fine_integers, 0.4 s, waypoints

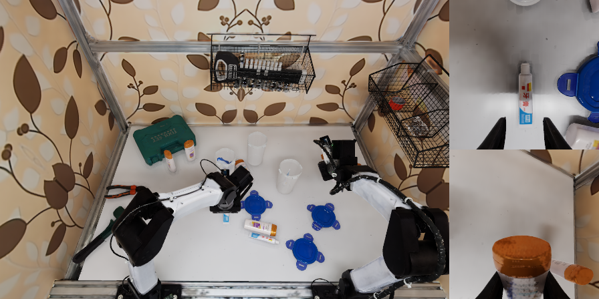R 419 -329 123, 66 -21 -72, 12 -92 37, 41. L 281 67 60, 27 -1 -96, 0 -100 1, 39. Camera -119 61 887, 63 1 -78, 0 -100 -1
41879,-32888,12301,26308,3555,9635,4097,28088,6742,5951,31054,72,4239,3948

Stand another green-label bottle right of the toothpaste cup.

43884,-32079,15557,24155,2773,15727,3460,28075,6756,5947,31067,70,4224,3930
